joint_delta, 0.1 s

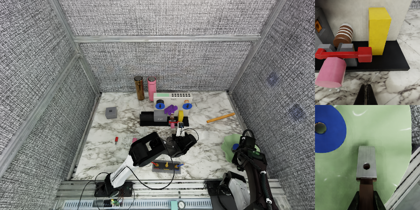R joints -23 43 27 -59 21 11, 103 -419 72, 8 -44 -90, -61 -73 30, 18. L joints -63 132 73 18 -54 -35, 349 -82 26, 92 -3 -39, -4 -100 0, 4. Camera -118 64 887, 63 0 -78, -1 -100 -1

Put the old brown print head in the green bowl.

R497510500528480487516 L499501500514489503499
